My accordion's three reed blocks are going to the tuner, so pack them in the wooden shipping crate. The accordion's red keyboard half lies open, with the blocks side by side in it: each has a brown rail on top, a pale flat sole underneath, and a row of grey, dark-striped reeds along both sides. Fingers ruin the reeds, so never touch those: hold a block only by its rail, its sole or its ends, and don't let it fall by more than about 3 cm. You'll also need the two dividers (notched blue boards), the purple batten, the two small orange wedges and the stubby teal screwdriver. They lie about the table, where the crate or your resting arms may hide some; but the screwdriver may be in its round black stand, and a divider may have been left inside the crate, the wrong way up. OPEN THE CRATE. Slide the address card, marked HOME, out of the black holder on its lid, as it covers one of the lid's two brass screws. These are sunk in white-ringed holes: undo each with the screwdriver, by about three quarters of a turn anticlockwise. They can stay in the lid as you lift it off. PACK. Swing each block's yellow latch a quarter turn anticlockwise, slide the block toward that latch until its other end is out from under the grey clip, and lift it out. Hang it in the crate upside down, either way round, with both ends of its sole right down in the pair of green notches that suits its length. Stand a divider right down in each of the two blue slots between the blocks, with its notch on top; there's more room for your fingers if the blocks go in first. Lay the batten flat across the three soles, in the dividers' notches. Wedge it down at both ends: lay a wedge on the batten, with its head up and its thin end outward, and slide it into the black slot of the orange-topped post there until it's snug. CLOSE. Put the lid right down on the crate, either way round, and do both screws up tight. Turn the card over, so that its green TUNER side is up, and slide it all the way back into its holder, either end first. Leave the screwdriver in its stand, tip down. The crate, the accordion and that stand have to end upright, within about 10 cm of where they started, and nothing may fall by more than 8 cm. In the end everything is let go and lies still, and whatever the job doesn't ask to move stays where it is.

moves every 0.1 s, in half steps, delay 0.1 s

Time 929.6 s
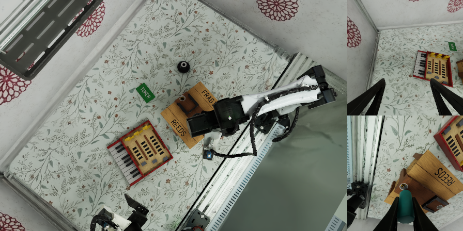C580 R532714278501600502404501528024 L454695210441562553566498575089

R510518502500516494490
R510518502500496494490
R510516502502490496490
R508514501502492496490
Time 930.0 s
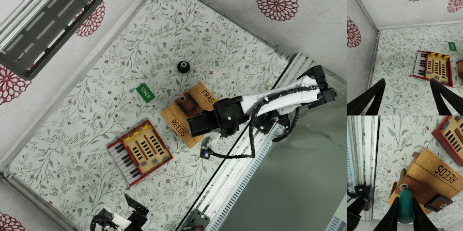C580 R532715278502600502406501534024 L454695210441562553566498575089

R508514501
R507512502
R507512502
R507512502
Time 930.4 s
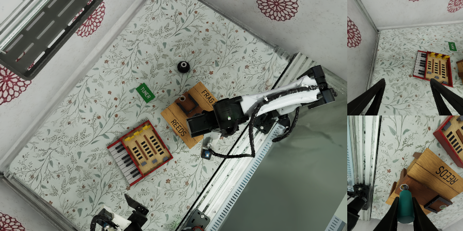C580 R532715278502600502405501532024 L454695210441562553566498575089

R505510503
R504506502
R504506502
R504506502
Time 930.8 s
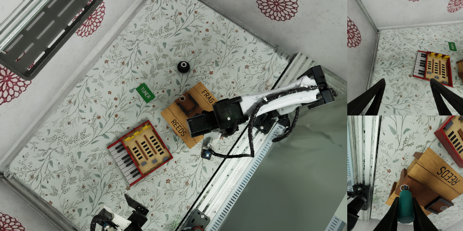C580 R532716278502600503405501532024 L454695210441562553566498575089

R504504502
R504504502
R504504502
R504504502
R504504502
R504504502
R504504502
R504494502
R504484499
R504476499
R503468497
R496472495
R495480494
R493486495
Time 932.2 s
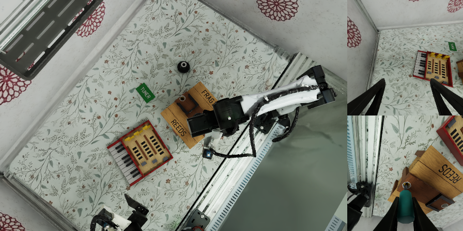C580 R534714278505600504405504532024 L454695210441562553566498575089

R489486493
R489486493
R489486493
R489486493
R489488493
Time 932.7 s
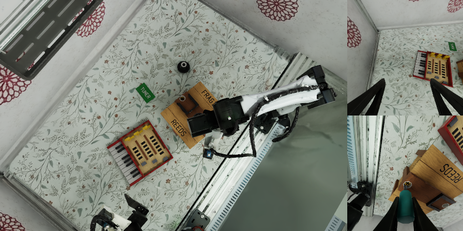C580 R534714278505600504405504532024 L454695210441562553566498575089

R490492495
R495496497
hold
hold
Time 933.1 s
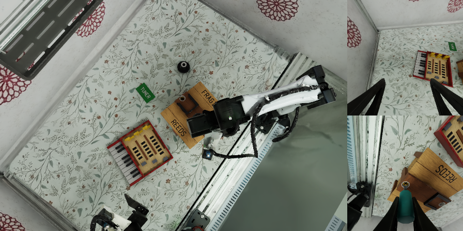C580 R533713278504600503405502531024 L454695210441562553566498575089

hold
R501502502
R501504502
R504506502
R503508503
R503510503
R504512502
R503514503
R503512503
R501512502498498501490
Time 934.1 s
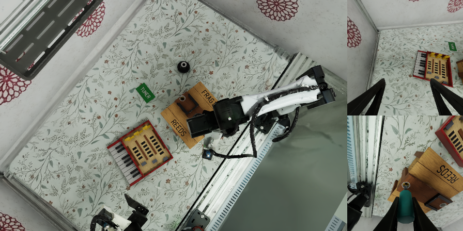C580 R533714278504600503405503531024 L454695210441562553566498575089

R501510502
R501510502498496501490
R501510502498494501490
R501512502498492501490
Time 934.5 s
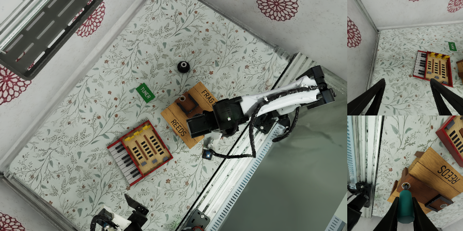C580 R533714278504600503405503531024 L454695210441562553566498575089

R501512502498492501490
R501510502498500501490
R501510502498506501490
R501510502498514501490
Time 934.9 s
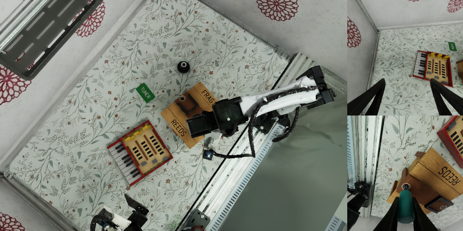C580 R533715278504600503405503530024 L454695210441562553566498575089

R501510502498518501490
R501510502498508501490
R501510502498496501490
R501510502498494501490
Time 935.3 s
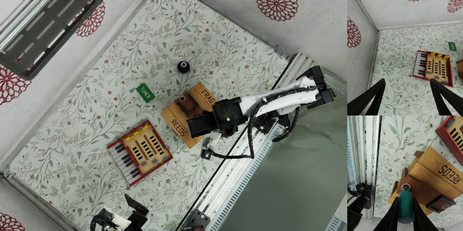C580 R533715278504600503406503534024 L454695210441562553566498575089

R501508502
R501508502
R501508502
R501508502
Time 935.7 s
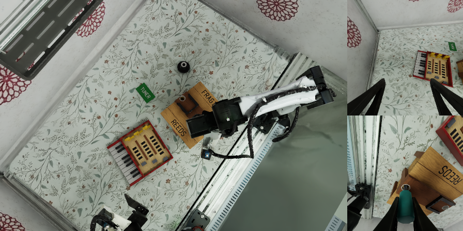C580 R533716278504600503406503533024 L454695210441562553566498575089

R501504502
hold
R504498499
R504498499
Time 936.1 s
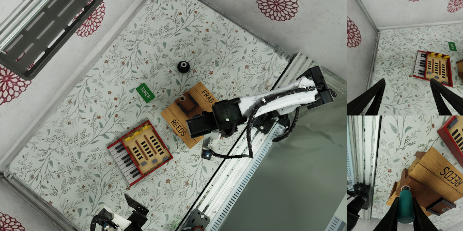C580 R533717278504600503405503531024 L454695210441562553566498575089

hold
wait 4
R502502499
R502506499
R502506499499544498490
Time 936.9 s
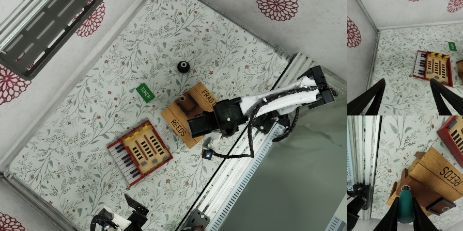C580 R533717278503600503405502531024 L454695210441562553566498575089

R502506499499586498490
R502506499497622497490
R502504499497642497490
R500504500497652497490
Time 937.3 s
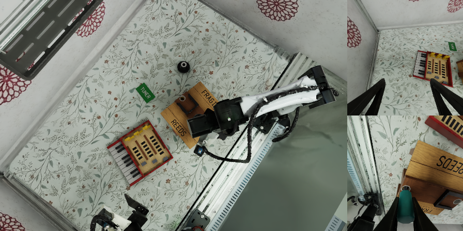C580 R535717278504600501422502563024 L454695210441562553566498575089

R500504500497656497490
R500504500499658496490
R500504500499660496490
R500504500499662496490
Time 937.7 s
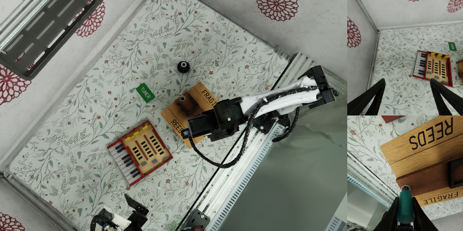C580 R537717277504600498482503598024 L454695210441562553566498575089

R500504500500662497490
R500504503500662497490
R500504503500662497490
R498504504500660497490
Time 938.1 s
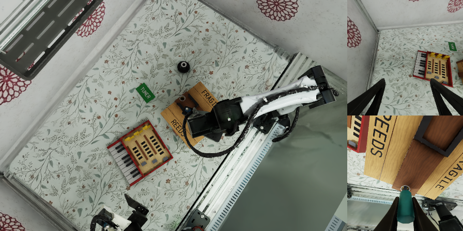C580 R537717274501600495555504584024 L454695210441562553566498575089

R500502503500660497490
R501502504502660496490
R501502504502662496490
R501502504502618496490
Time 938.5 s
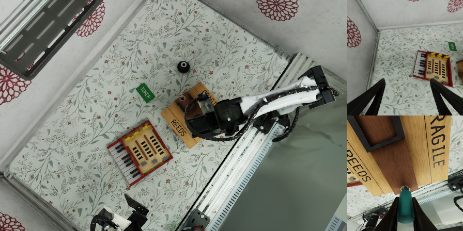C580 R536717272498600494597504524024 L454695210441562553566498575089

R502502506502576496490
R502496506503538497490
R501488504503518497490
R501482504503508497490
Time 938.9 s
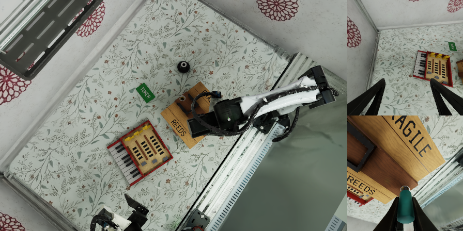C580 R535717271496600495599503488024 L454695210441562553566498575089

R500476503503502497490
R500472503
R497474503504498499490
R497482505506452500490
